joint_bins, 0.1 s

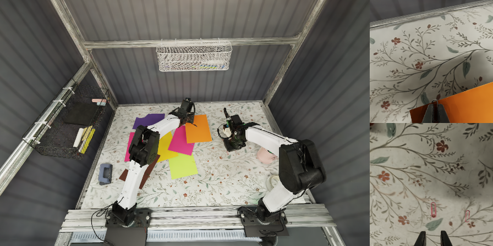R joints 14 98 63 -44 0 1, 325 -215 62, 18 5 -98, 25 -97 -1, 17. L joints -30 138 111 -19 -11 -13, 562 17 76, 69 -18 -70, -23 -97 2, 6. Camera -79 23 821, 62 2 -79, -1 -100 -3

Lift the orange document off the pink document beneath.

128 128 128 128 128 128 47 128 127 127 130 128 128 3
